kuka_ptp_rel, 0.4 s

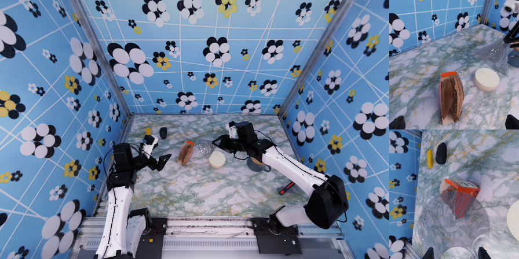R joints 31 84 66 -22 -22 46, 332 -41 220, 43 67 -61, 8 -70 -71, 37. L joints 10 47 41 -23 49 18, 268 221 263, 68 -65 -33, -67 -74 8, 92. Camera -113 70 895, 62 0 -78, 0 -100 0

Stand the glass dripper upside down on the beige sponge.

R: PTP_REL {A1 2.54, A2 6.15, A3 9.33, A4 -12.41, A5 11.93, A6 -8.26}
R: GRIP(15.9)
L: PTP_REL {A1 0.04, A2 -0.19, A3 -0.10, A4 0.10, A5 0.14, A6 -0.06}
L: GRIP(92.5)
